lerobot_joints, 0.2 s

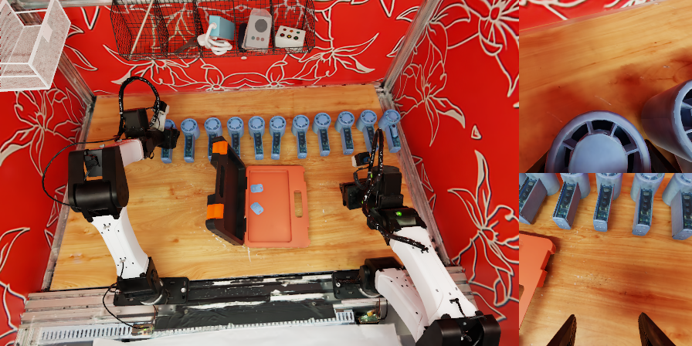R joints 4 48 26 -23 -5 -4, 262 -273 107, 70 13 -70, 18 -98 -1, 55. L joints 5 119 70 4 15 17, 522 309 35, 71 -20 -68, -29 -96 -3, 69. Camera -103 5 888, 47 -1 -88, -3 -100 0
{"right_j1.pos": 3.6, "right_j2.pos": 48.0, "right_j3.pos": 26.3, "right_j4.pos": -23.2, "right_j5.pos": -5.4, "right_j6.pos": -4.4, "right_grip.pos": 57, "left_j1.pos": 5.3, "left_j2.pos": 118.9, "left_j3.pos": 69.7, "left_j4.pos": 4.1, "left_j5.pos": 15.0, "left_j6.pos": 17.3, "left_grip.pos": 72}

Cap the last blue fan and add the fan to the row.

{"right_j1.pos": 3.6, "right_j2.pos": 48.0, "right_j3.pos": 26.3, "right_j4.pos": -23.2, "right_j5.pos": -5.4, "right_j6.pos": -4.4, "right_grip.pos": 57, "left_j1.pos": 5.2, "left_j2.pos": 118.1, "left_j3.pos": 69.9, "left_j4.pos": 4.1, "left_j5.pos": 14.8, "left_j6.pos": 17.3, "left_grip.pos": 77}
